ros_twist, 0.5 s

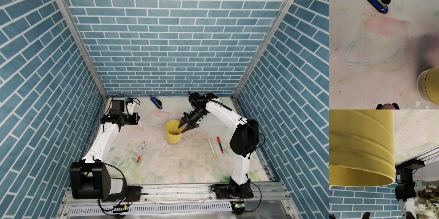R 292 -28 197, -31 64 -70, -88 -47 -4, 32. L 366 229 212, 59 -40 -70, -24 -92 32, 10. Camera -121 89 876, 64 -3 -77, -2 -100 1

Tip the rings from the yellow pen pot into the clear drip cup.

right_twist: {linear: {x: -0.008, y: -0.005, z: -0.018}, angular: {x: -0.06, y: 0.01, z: -0.01}}
right_gripper: {position: 0.033}
left_twist: {linear: {x: -0.026, y: 0.055, z: -0.105}, angular: {x: 0.29, y: -0.05, z: 0.08}}
left_gripper: {position: 0.000}
